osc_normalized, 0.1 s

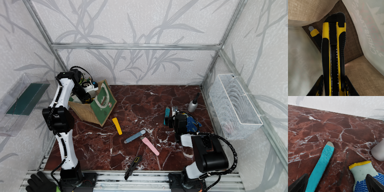R 383 -270 81, 87 0 -48, 7 -99 13, 95. L 449 322 167, 9 -18 -98, -73 -68 6, 33. Camera -120 -62 929, 63 0 -78, 1 -100 0

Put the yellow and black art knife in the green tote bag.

[0.000, 0.000, 0.000, 0.000, 0.000, 0.000, -1.00, -0.005, -0.029, -0.079, -0.019, 0.005, 0.047, 0.54]
